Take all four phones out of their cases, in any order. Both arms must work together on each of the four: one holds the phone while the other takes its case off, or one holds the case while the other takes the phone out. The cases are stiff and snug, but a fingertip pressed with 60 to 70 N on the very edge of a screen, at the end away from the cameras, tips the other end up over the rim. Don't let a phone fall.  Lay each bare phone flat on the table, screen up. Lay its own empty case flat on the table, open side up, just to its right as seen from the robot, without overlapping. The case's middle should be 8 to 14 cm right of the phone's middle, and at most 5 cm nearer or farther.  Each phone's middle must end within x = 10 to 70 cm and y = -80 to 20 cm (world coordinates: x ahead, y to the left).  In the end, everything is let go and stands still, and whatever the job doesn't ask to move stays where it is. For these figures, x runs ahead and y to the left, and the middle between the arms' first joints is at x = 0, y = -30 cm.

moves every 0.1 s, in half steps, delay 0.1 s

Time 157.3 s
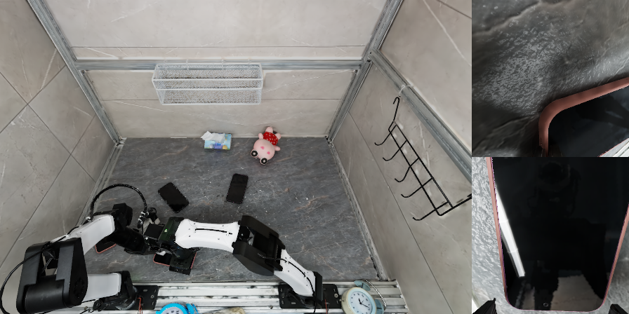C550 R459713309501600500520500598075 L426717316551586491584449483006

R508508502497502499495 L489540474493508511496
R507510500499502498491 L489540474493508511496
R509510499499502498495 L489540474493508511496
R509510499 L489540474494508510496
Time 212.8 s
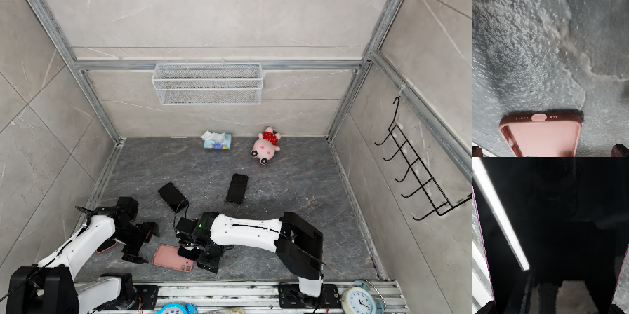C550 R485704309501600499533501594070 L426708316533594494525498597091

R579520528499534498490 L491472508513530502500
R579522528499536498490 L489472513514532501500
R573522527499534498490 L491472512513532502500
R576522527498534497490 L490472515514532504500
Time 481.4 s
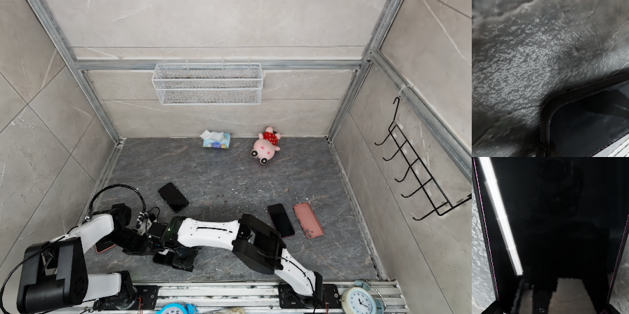C550 R460715310500600499518501598063 L425716315549586489585450486003

R500524500 L485534486494504513499
R500524500 L485534486494504513499
R500524500 L486534487494504513499
R499512498 L486532487495504512499
R499502498 L486532487495504512499
R499496498 L486532487495504512499
R499492498 L486532487495504512499
R497494499 L487522489496504509499
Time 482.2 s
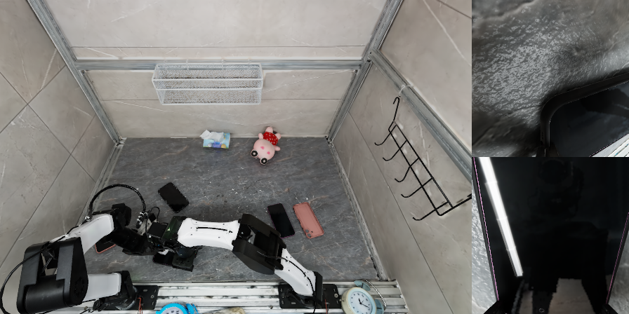C550 R460715310500600499518501598061 L425716315549586489585450486002

R497494499 L488512491498502508500
R497494499 L490506492497502506500
R496494500 L490500494498502504500
R496494500498500501514 L491496496
R496494500 L492490498499500503500
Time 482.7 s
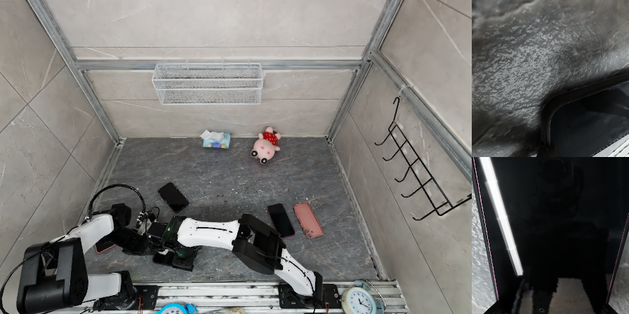C550 R460715310500600499518501598067 L425716315549587490585450486002

R496494500498500501494 L494488497
R496494500500500500504 L495488499498500501514
R497494499501500502509 L495490499496498498513
R499496498501500502509 L493488500498498497509
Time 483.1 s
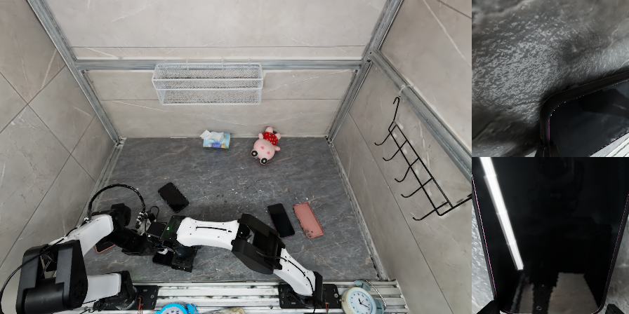C550 R460715310501600499518501598073 L425716314549587489586450486009

L490484503
L491486505
L494486506
L495488507
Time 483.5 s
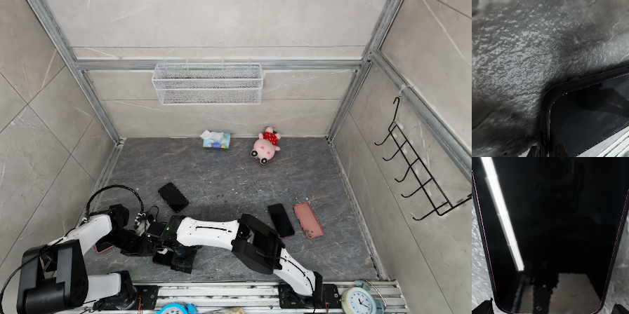C550 R459715310500600499518501598077 L424715313550586489585449488013

L495490507
L494490510
R500496500 L494490510
R498494501 L496492509
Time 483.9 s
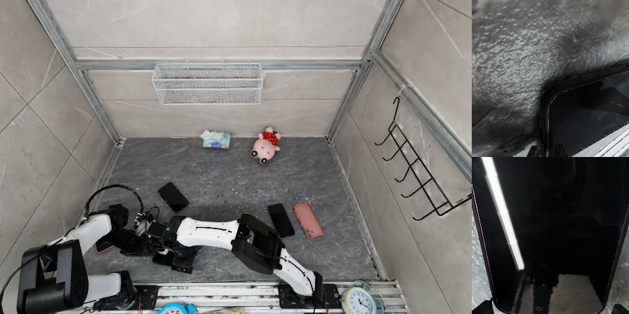C550 R460715310501600499518501598077 L424714314550586489585449488013

R498494501 L498496504
R498494501
R498494501
R498494501
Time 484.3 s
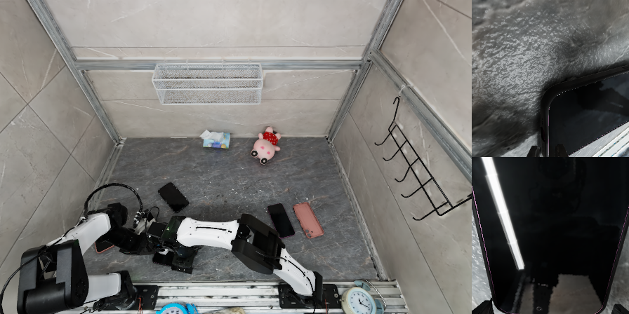C550 R460715310501600499518501598077 L424714314550586490585449487013

R498494501
R498494501
R498494501
R498494501
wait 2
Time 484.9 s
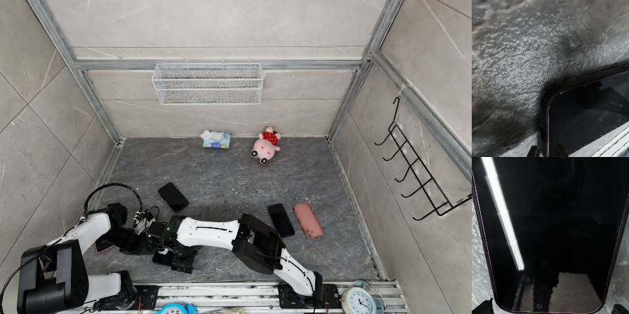C550 R460715310501600499518501598077 L424714314550586489585449487013

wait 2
R498500497500498500494 L502504499
R495500496500498500494 L501508497
R495500496 L503512498
R496500498 L508516498
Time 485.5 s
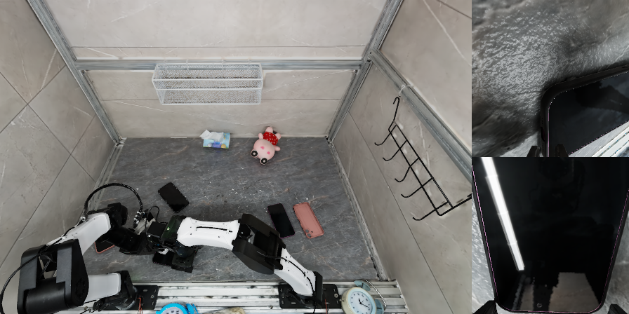C550 R460715310501600499518501598072 L423714314550586489585449487013

R495500499 L509518495
R495500499 L508516493
R495500499 L507514491
R495500499 L505510493
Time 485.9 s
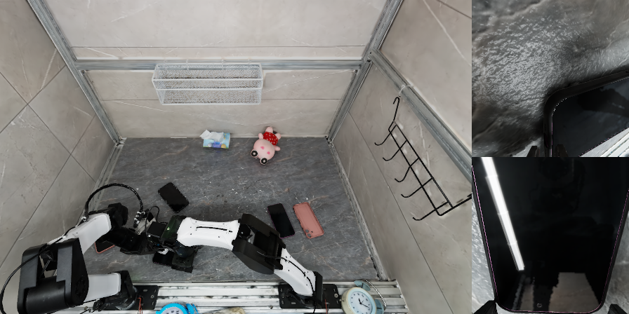C550 R460714310501600499518501598072 L424715315550586491585449487013

R495500499 L507510491
L506510490
L506510490
R502504499 L505508493
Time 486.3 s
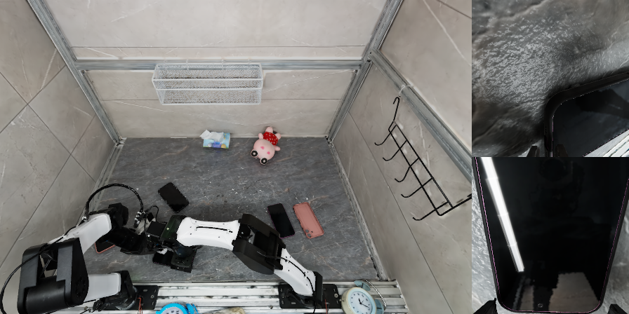C550 R459714310500600499518501598072 L424715315550586490585449487013

R502504499 L502504496
R503504501
R503504501
R502504499
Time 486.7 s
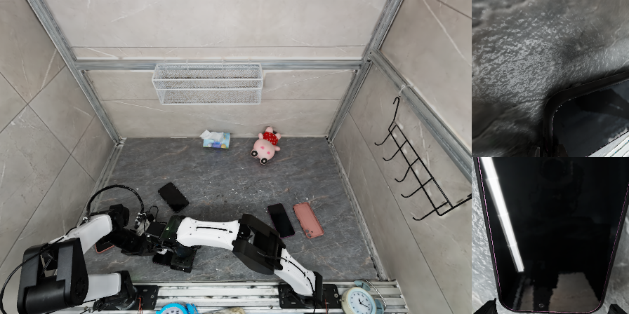C550 R459714310500600499518501598072 L424716314550586490585449487013

R502504499
R503504501
R503504501
R502504499
R502504499
R502504499
R502504499
R502504499
R503504501
R502504499
R502504499
R502504499
R503504501
R503504501
R502504499 L498508497499502503500
R502506499 L496514493499502505500
R502506499 L494518494498504508500
R502506499 L491520496499504510500
R503506498 L490524494499504510500
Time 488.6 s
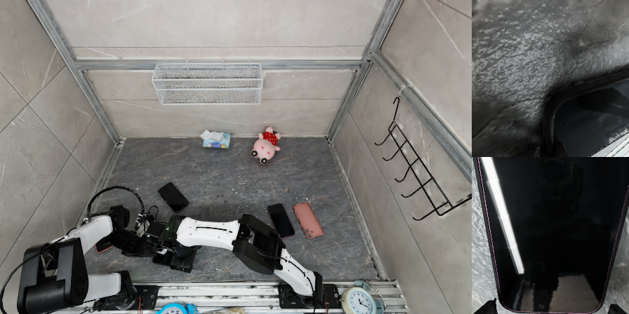C550 R459714310500600499518501598072 L424717313550586489585449488013

R502504499 L486528492498506513500
L488530491498506513500
L487530489496506514500
L487530489496506514500
